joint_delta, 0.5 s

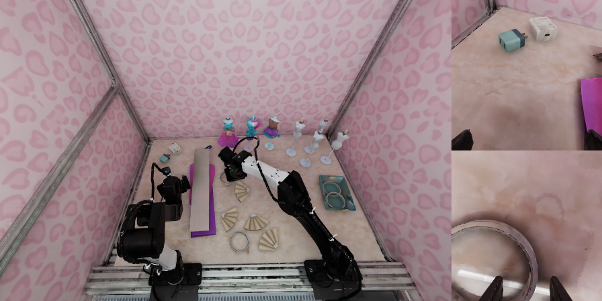R joints 43 148 133 -60 10 28, 430 55 18, 30 4 -95, 22 -97 3, 38. L joints 2 90 24 38 -13 -11, 385 358 74, 84 26 -47, 34 -94 8, 93. Camera -105 90 878, 64 1 -77, -2 -100 -2

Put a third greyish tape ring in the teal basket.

R493500498512497504501
